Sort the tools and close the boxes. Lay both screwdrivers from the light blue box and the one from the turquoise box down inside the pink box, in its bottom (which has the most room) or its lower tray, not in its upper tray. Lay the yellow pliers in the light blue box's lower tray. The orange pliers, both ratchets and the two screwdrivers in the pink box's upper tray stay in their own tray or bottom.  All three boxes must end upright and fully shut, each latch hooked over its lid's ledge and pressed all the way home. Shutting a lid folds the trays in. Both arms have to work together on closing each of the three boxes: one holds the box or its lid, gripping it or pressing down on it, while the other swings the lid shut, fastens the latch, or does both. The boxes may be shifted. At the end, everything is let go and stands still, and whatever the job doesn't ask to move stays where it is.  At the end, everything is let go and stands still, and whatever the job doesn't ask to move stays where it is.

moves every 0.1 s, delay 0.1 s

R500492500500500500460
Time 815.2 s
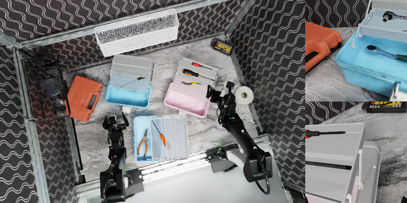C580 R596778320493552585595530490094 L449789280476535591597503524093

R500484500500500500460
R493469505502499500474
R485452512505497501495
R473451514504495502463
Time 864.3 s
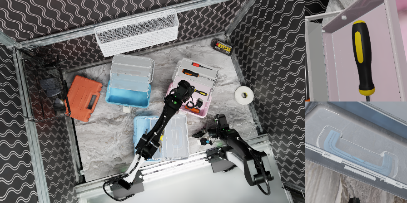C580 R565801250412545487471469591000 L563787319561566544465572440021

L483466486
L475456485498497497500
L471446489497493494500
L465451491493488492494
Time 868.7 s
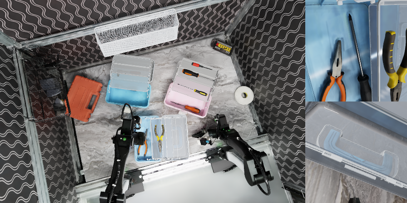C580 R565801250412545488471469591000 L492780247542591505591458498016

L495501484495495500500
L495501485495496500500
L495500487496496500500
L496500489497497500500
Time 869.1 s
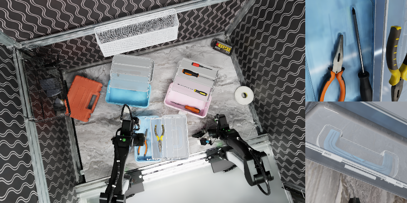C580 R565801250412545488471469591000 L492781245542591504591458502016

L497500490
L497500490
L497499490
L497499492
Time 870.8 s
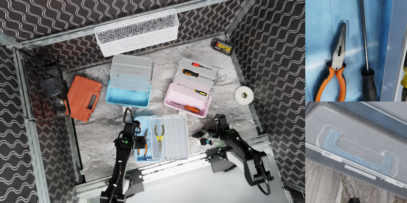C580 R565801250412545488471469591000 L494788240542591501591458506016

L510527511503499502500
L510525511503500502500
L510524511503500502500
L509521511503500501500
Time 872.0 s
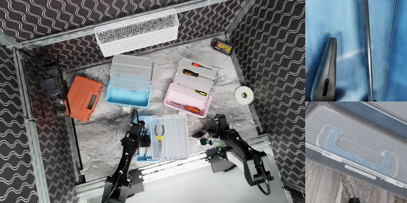C580 R565801250412545488471469591000 L501804242548588503588452507016

L511506505502501489500
L510505505502501489500
L508505505502501489500
L507507504501501490500
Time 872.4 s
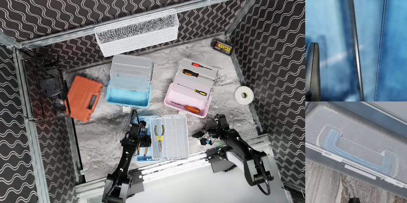C580 R565801250412545488471469591000 L505804243557582504582443506016

L506510502501501491500
L505511501500501492500
L505508502501501493500
L504504504502501495500
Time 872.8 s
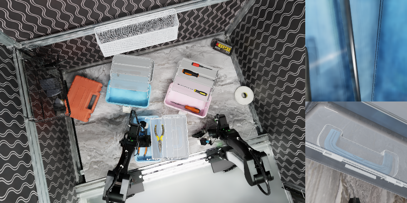C580 R565801250412545488471469591000 L506806242564576503576436507015

L503503504502501497500
L502503504
L502503503
L501504503
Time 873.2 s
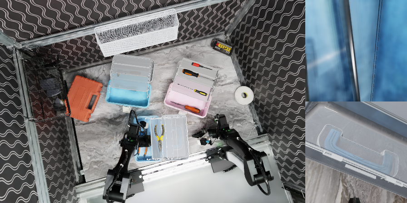C580 R565801250412545488471469591000 L506806242566575504575434506015

L501503502
L501501502
hold
hold
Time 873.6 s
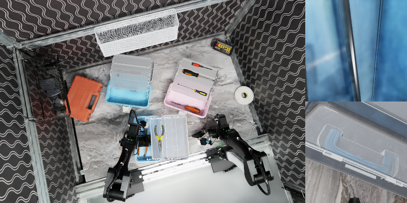C580 R565801250412545488471469591000 L507807243567575504574433505015

hold
L501501499500500500485
L502503499500500500485
L501504499500500502494
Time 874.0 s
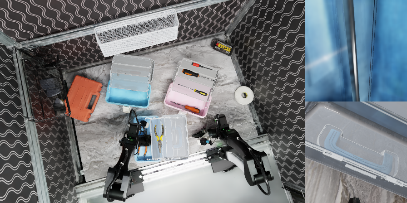C580 R565801250412545488471469591000 L507806243568573504573432504006

L498506499500500503495
L497502501499498504495
L497498501498497504495
L496494501497496506495
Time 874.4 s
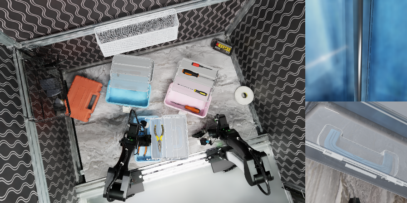C580 R565801250412545488471469591000 L508806243569573504573431505006

L495490502498495508495
L492487504499495510495
L491485505501495511495
L488485507502495512496
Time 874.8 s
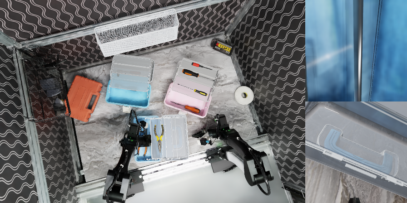C580 R565801250412545488471469591000 L506806243564577504576436508006

L486487505502496514496
L482488502502495517495
L479487500502494520495
L478483503504494519495
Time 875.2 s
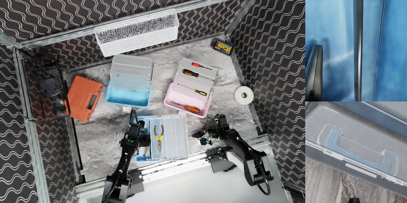C580 R565801250412545488471469591000 L502803243552585507585448509006

L478480507506494518495
L480478512509496516495
L482476515511497514495
L482468515512500514495
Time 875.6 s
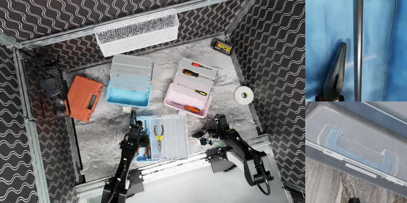C580 R565801250412545488471469591000 L497799245538591514591460509006

L481459514513502515495
L483449505509504513495
L486443494504504510495
L489448486500503507495
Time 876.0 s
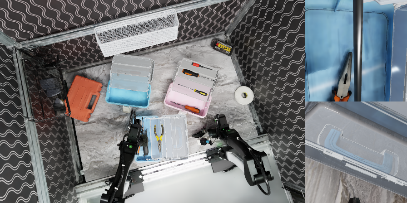C580 R565801250412545488471469591000 L493789248530593521595469503006

L491455480497502505495
L492467480497501504495
L494474483497501503495
L495482488
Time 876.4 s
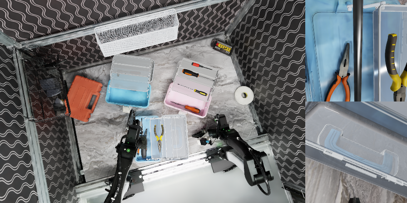C580 R565801250412545488471469591000 L492777245528594519596472501006

L496486494
L497488497
L498488499503499501495
L499488501504499501495
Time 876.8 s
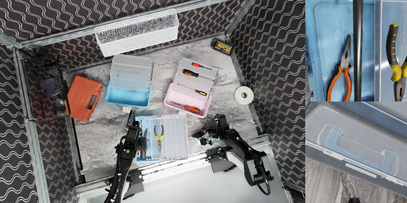C580 R565801250412545488471469591000 L491776242527595516596473501006

L499487502504499501495
L499489502504499501495
L499493501
hold
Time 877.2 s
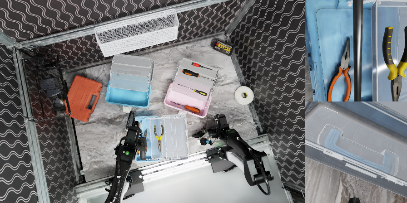C580 R565801250412545488471469591000 L491773243526595519596473500006

hold
hold
hold
hold
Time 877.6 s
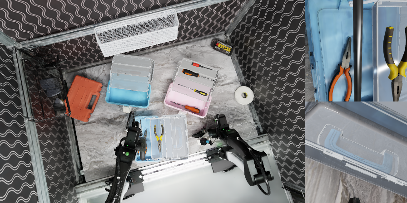C580 R565801250412545488471469591000 L491773242526595519596474501006

L503498505501503500495
L505496508502506500495
L510491517504511501495
L513489523505516501495
L518488528507522502495
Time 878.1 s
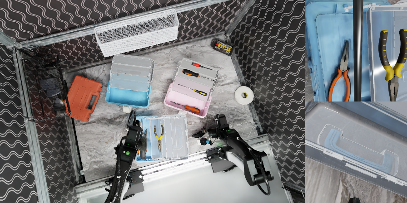C580 R565801250412545488471469591000 L492770245526594520597474496006

L520487530508525503495
L523488531509527503495
L524488531510528503495
L524490531510528503495
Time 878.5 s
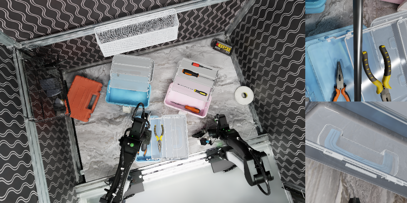C580 R565801250412545488471469591000 L498765255528593522594478473006

L525491531510528503495
L527492531510529503495
L528494529510529503495
L529495528510529502495
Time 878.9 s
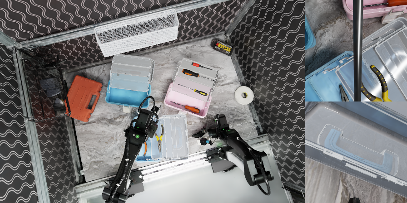C580 R565801250412545488471469591000 L505761266530592525584486448006

L529497527510529502495
L530498527510529502495
L531499527511529503495
L532501526511529503495
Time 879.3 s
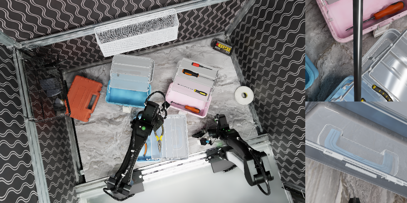C580 R565801250412545488471469591000 L514759276534590527566497425006

L533502525511528503495
L533503524511528503495
L533504524511528503495
L534507522511529502495
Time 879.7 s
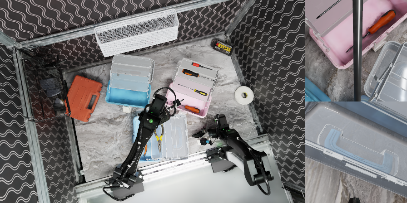C580 R565801250412545488471469591000 L524758284537588528545509411006

L535509520511529502495
L536512518511529502495
L538512518511529502495
L539513516512529502495
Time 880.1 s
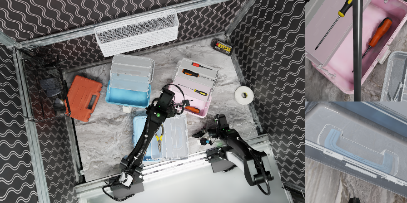C580 R565801250412545488471469591000 L532760290541587528524519405006

L539514515512529502495
L538517512512529502495
L538518513512528502495
L536520511511527502495
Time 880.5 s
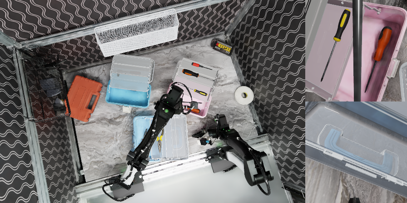C580 R565801250412545488471469591000 L543762295545585527498531405006

L534520510511526502495
L527525505507521502495
L520530501503517502495
L514533499500511503495
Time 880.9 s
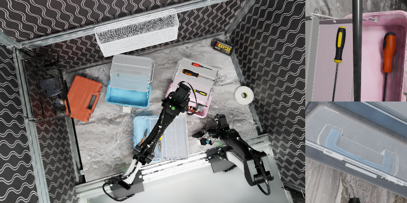C580 R565801250412545488471469591000 L552767298548584526477540411006

L511534500498508502495
L510535500498506502495
L509538500497505503495
L508541501497504503495
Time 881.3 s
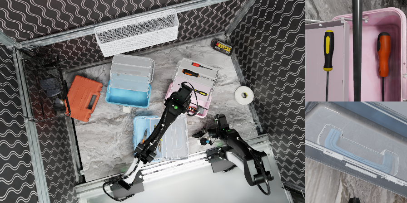C580 R565801250412545488471469591000 L554774297546586522470538412006

L508543502498504504495
L506543504499504504495
L505542506501504505495
L504542509502504505495
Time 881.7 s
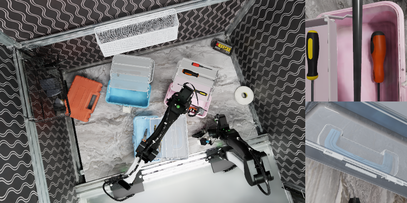C580 R565801250412545488471469591000 L555782297544588519467535412006

L503542510503505506495
L502541513505505506495
L500540514506505506495
L500532511505504505495
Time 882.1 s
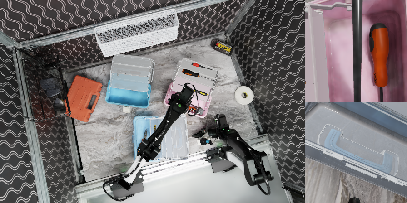C580 R565801250412545488471469591000 L556790299540589521463536415006

L499530511505504504495
L499528510504503504495
L499529509503503504495
L499528508503503504495
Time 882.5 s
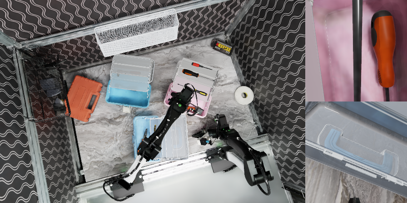C580 R565801250412545488471469591000 L555794301537590524460539417006

L499525506502503503495
L499524505501503503495
L499525504501502503495
L498527504501502503495
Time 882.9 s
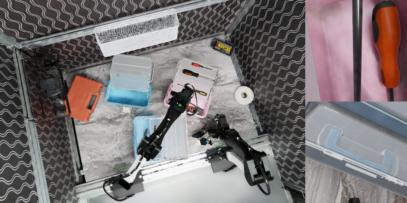C580 R565801250412545488471469591000 L555796303535590526458540419006

L498526504501502503495
L499523503500502503495
L500519503
L500518502
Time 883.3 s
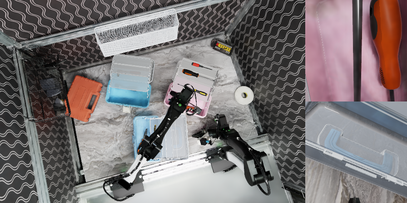C580 R565801250412545488471469591000 L554799303533590527457540419006

L501515502
L501511502
L501511502
L501510502
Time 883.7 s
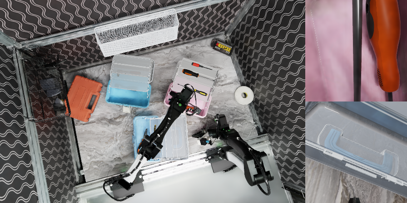C580 R565801250412545488471469591000 L554801303533591526456539419006

L501508502
L501504502
hold
hold
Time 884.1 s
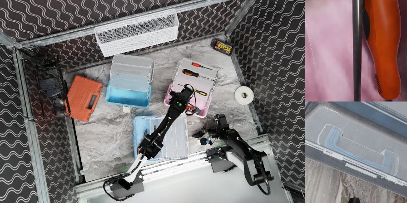C580 R565801250412545488471469591000 L554804304532591526455539420006

hold
hold
hold
hold
hold
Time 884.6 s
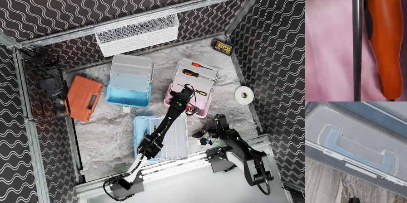C580 R565801250412545488471469591000 L554803304533591526455540420006

hold
hold
R499501499497500501500 L500500499500500500517
R498501497495501502500 L500500499500500500517
R493507497495501502500 L498492497500500500514
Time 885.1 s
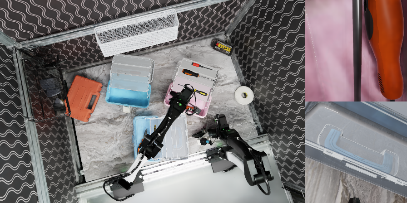C580 R565801250412546487471470591000 L554803304533591527455540420014

R488511498495502502500 L496485494499500500500
R488512500497501501500 L493473491
R489509506501501500500 L490460488
R493504510504502500500 L488447488
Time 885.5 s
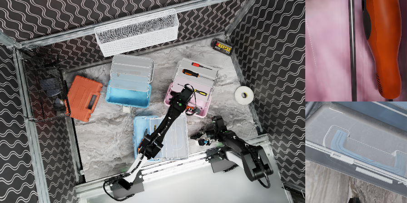C580 R563805248412544484471475592000 L553803303531592525455537419021

R496502508503502499500 L487436489
R499502505 L487433492501496493525
R499502503 L485437493499491489525
R500502502 L481448492495486486514
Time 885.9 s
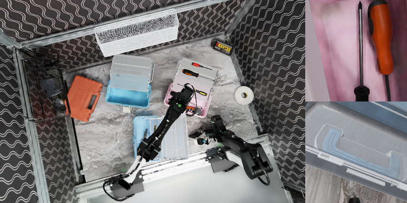C580 R562805249411544486472472592000 L552789302534590527456541420038

R500502502 L479458490491482485500
R500502501 L480469489488481484500
L483474488487480483500
L484476486486480483500
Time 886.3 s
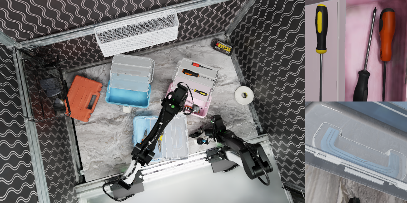C580 R562806250412545487472472592000 L546778300541587527475540412045

L484475486486479483500
L485474486487479483500
L484475485486479483500
L484476484486480483500
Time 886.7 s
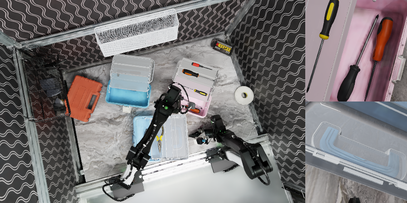C580 R562806250412545487473472592000 L541775296547585524498529404045

L484477484485480482500
L484478482485480483500
L484479482485480483500
L485479481485480483500
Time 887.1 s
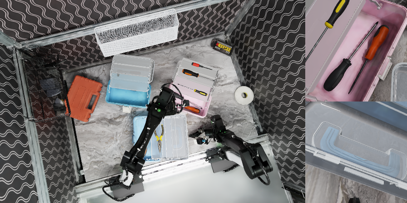C580 R562806250412545487473473592000 L536772292553581522520514403045

L485479480485481483500
L485480480484481483500
L485480479484481483500
L485482478483482483500
